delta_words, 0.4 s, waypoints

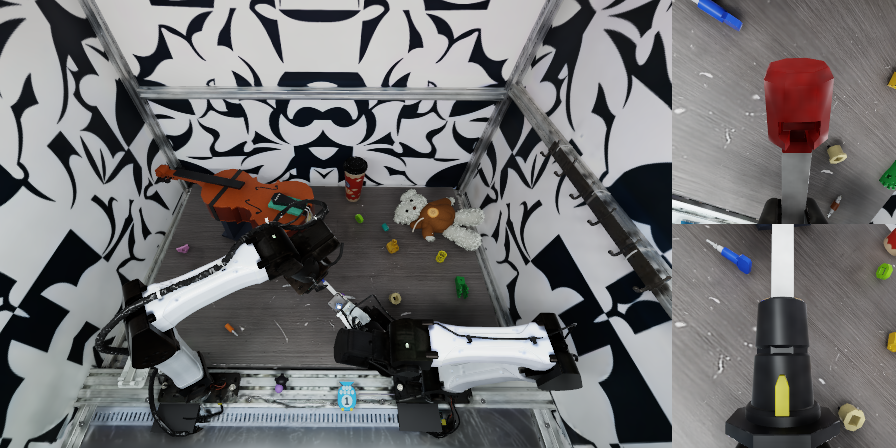R 60 709 267, -24 68 70, 69 -38 61, 24. L -37 676 358, 22 92 32, 70 -38 60, 9. Camera 897, 1 79 61, 100 -1 0

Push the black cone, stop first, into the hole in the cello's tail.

R left 2 down 5 away 9 tipaway 2 tipright 1 close 24 L left 15 up 1 away 15 tipaway 3 ccw 3 tipleft 3 close 9
